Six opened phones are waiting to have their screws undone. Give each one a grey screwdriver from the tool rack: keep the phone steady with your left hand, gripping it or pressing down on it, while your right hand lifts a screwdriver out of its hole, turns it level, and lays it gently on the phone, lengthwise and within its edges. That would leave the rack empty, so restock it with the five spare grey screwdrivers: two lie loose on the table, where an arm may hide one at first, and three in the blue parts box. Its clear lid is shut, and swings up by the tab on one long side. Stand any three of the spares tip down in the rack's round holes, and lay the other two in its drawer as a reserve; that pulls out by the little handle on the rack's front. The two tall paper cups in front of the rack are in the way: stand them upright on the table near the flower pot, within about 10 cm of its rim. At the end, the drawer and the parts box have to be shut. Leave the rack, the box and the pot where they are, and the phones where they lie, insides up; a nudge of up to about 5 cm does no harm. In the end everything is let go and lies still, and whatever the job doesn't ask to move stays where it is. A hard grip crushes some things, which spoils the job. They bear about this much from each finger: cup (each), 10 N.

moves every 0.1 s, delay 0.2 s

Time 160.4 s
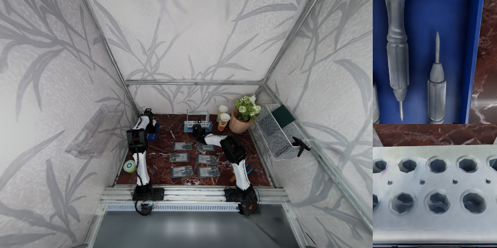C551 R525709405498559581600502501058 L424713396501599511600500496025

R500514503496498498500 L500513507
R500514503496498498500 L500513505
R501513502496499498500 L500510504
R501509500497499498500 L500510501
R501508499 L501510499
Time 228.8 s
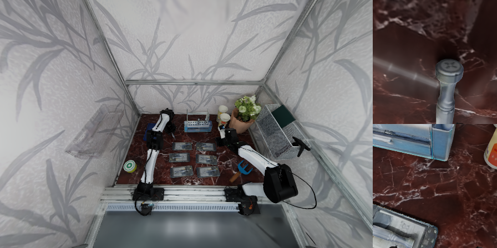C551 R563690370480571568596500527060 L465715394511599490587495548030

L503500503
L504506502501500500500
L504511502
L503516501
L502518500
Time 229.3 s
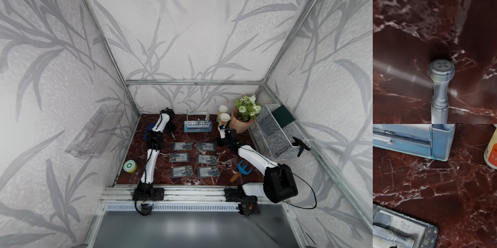C551 R563690370480571568596500527060 L466715395511599492588494548030

L501518498
L501512499
L502504502
L502502503
L502502503501500500495
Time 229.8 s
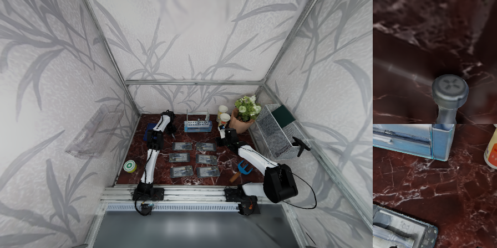C551 R563690370480571568596500527060 L466720394511599490588495548030

L502502503501500500495
L502501503501500500490
L502501502501500500490
L501502502501500500490
L500502502501500500491
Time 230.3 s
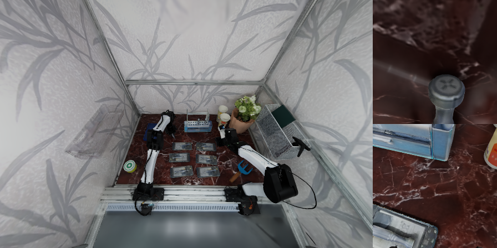C551 R563690370480571568596500527060 L467720394511599491588495548018

L499501500500499500493
L499501500500499500493
L499501500500499500495
L499501500500500500495
L499501500500500500505
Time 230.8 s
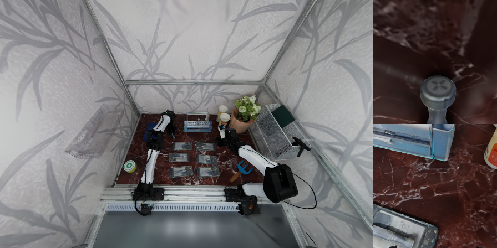C551 R563690370480571568596500527060 L467720395511599492588494548014

hold
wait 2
L499491501
L499480501501500500500
L499467504504500499500
L498457505506500499500
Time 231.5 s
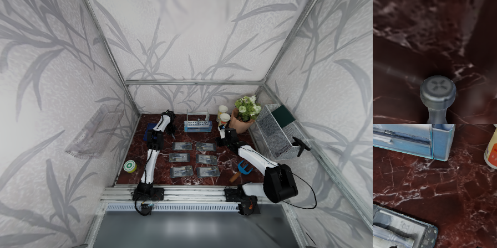C551 R563690370480571568596500527060 L467719395511599492588494548014

L499459505508501500500
L500459506512501500500
L505456508519503502500
L510451514527504503500
L523444521539507505500
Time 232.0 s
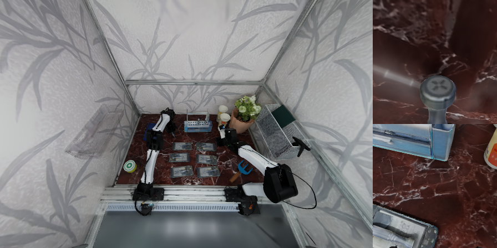C551 R563690370480571568596500527060 L467713395510599499588492547014

L533439526547509507500
L540435525554511508500
L543430528559512509500
L542426528561512509500
L542422529563512509500
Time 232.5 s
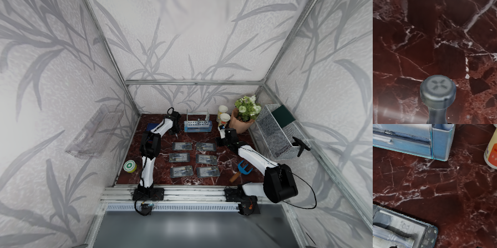C551 R563690370480571568596500527060 L480702391503591541595485526014

L541419527563511509500
L541416522562511508500
L539416518559510507500
L537416514557509505500
L530422512550507503500
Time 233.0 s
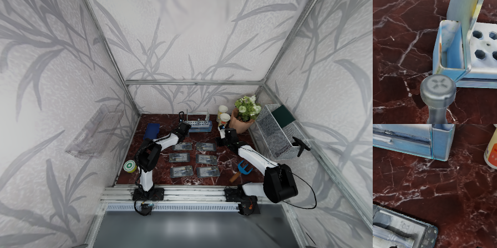C551 R563690370480571568596500527060 L496694392507558581600491498014

L526428509544505501500
L518445508532503500500
L513464506522502500500
L507475504514500499500
L503478504510500499500
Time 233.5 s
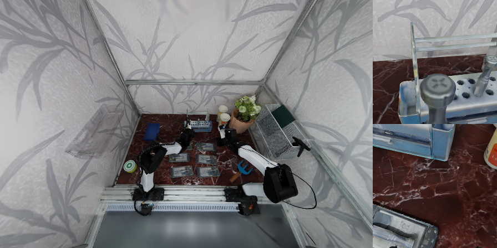C551 R563690370480571568596500527060 L506680393514522597599500485014

L502479503508499498500
L502481502507500498500
L502483502506499498500
L502484502506500499500
L502485502505500499500
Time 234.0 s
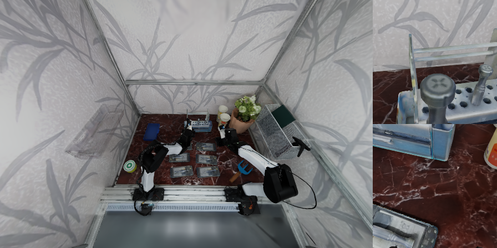C551 R563690370480571568596500527060 L506679393514518597599501485014

L502489502503500499500
L502492501
L502493501
L502494501
L501494502
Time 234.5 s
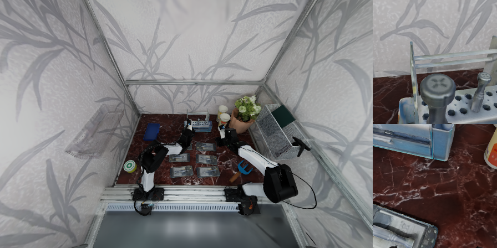C551 R563690370480571568596500527060 L506677393514515598599501486014

L501495501
L500497501
hold
hold
hold
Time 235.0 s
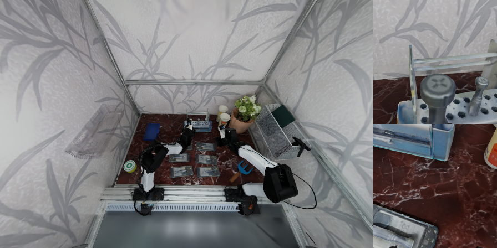C551 R563690370480571568596500527060 L507675394514514598599500486014

L501500506
L503500512499501501500
L505500525
L508505534497501502500
L505511539496501503500
L503514538496501503500
L502521526497501503500
